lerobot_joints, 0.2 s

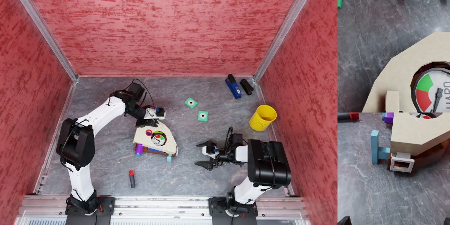R joints -6 97 23 -4 -72 -85, 219 -171 45, 17 93 -32, 98 -13 13, 80. L joints -24 115 91 -52 38 70, 344 32 119, -9 -63 -77, -99 16 -1, 12. Camera -83 -38 924, 52 1 -85, 1 -100 -1
{"right_j1.pos": -6.2, "right_j2.pos": 97.0, "right_j3.pos": 23.2, "right_j4.pos": -4.0, "right_j5.pos": -72.1, "right_j6.pos": -84.8, "right_grip.pos": 84, "left_j1.pos": -24.4, "left_j2.pos": 114.7, "left_j3.pos": 90.6, "left_j4.pos": -52.1, "left_j5.pos": 38.0, "left_j6.pos": 69.9, "left_grip.pos": 12}

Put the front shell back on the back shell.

{"right_j1.pos": -6.2, "right_j2.pos": 97.0, "right_j3.pos": 23.2, "right_j4.pos": -4.0, "right_j5.pos": -72.1, "right_j6.pos": -84.8, "right_grip.pos": 84, "left_j1.pos": -24.6, "left_j2.pos": 115.3, "left_j3.pos": 90.9, "left_j4.pos": -52.3, "left_j5.pos": 38.0, "left_j6.pos": 69.8, "left_grip.pos": 0}
